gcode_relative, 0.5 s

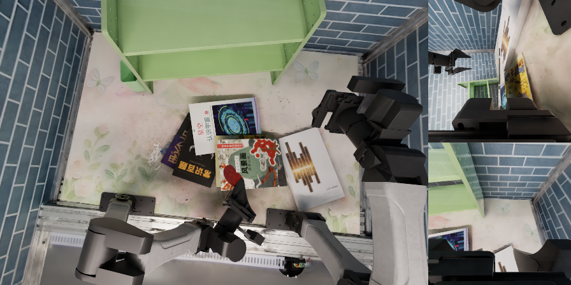R 336 -305 212, 73 0 -69, 0 -100 0, 73. L 123 -88 98, 81 -53 -23, -17 15 -97, 2. Camera 144 1 756, 15 1 -99, 9 -100 0

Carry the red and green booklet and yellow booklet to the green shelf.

T2 G91 G1 X4.8 Y7.7 Z-12.8 A-1.5 B0.1 C-0.2 S0.0
